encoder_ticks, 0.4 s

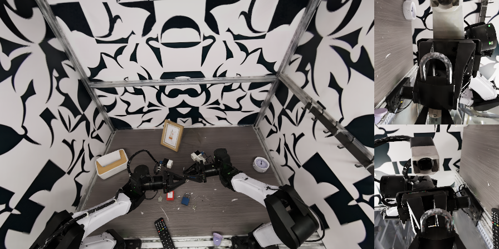R joints 25 88 43 25 -70 76, 247 -8 223, -12 99 -11, -4 -12 -99, 31. L joints -32 75 30 38 50 -84, 220 8 223, 10 -99 -11, 3 -10 99, 15. Camera -62 -17 877, 70 0 -72, -2 -100 -2
2338,3044,2538,2337,1255,2912,31,1680,2904,2385,2477,2616,1095,15

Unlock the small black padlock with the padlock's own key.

2362,3031,2690,1845,1340,2635,0,1660,2870,2517,2075,2561,1247,9
